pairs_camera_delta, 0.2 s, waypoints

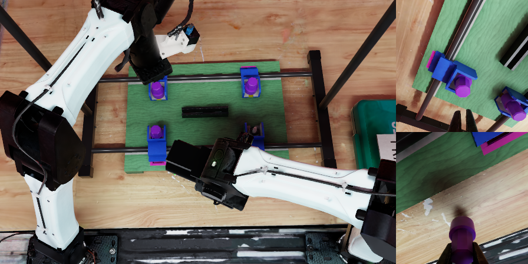R 58 130 784, 7 32 94, 90 38 -20, 21. L -98 -125 800, 6 30 95, 50 82 -29, 3. Camera 846, -3 -32 -95

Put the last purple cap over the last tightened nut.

R: position x=+21 y=-45 z=-42 rotation rx=-0.2 ry=+3.9 rz=+7.4 grip=-11 | L: grip=+1
